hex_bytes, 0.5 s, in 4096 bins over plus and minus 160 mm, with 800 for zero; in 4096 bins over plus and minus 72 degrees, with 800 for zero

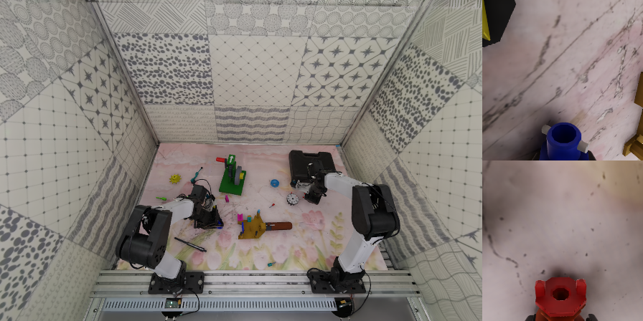R 362 865 475, 10 98 17, 49 -20 85, 28. L -87 868 336, 55 84 0, 84 -55 2, 26. Camera 888, 1 77 64, 100 -2 0

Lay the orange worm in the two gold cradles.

7F87FE80C8007FE7FBFFF7F67FE800802803802FFF
